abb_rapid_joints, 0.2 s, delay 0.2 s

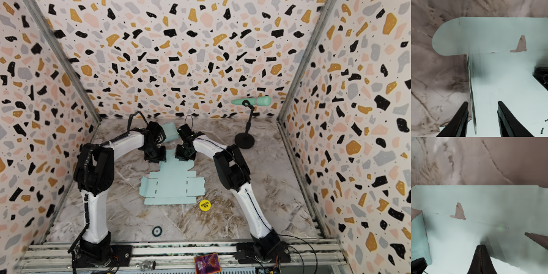R joints 34 140 113 -40 -16 39, 440 42 15, 17 42 -89, 1 -90 -43, 0. L joints -19 123 92 -50 8 -21, 413 137 37, 12 -20 -97, 0 -98 20, 33. Camera -142 -67 858, 66 -3 -75, -2 -100 1
T_ROB_R: MoveAbsJ [34.0,140.4,113.0,-39.9,-15.5,39.2], vmax, fine, tool0;
T_ROB_R: g_MoveTo 0.0;
T_ROB_L: MoveAbsJ [-19.3,122.7,92.3,-49.6,7.8,-20.7], vmax, fine, tool0;
T_ROB_L: g_MoveTo 33.1;

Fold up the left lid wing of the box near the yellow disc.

T_ROB_R: MoveAbsJ [33.7,139.7,113.8,-42.9,-15.4,38.9], vmax, fine, tool0;
T_ROB_R: g_MoveTo 0.5;
T_ROB_L: MoveAbsJ [-19.6,123.3,93.2,-50.5,5.8,-21.0], vmax, fine, tool0;
T_ROB_L: g_MoveTo 32.3;
